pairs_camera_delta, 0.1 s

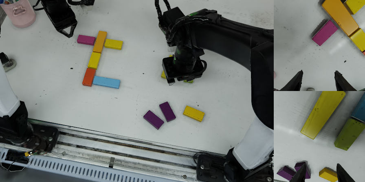R 127 -33 751, 2 44 90, 98 -20 8, 51. L -230 -203 797, -1 44 90, 54 76 -37, 54. Camera 720, 0 -43 -90

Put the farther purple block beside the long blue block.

R: position x=-27 y=+30 z=-24 rotation rx=+0.0 ry=-4.0 rz=-8.0 grip=-1 | L: position x=+0 y=+0 z=+0 rotation rx=-0.1 ry=+0.0 rz=+0.0
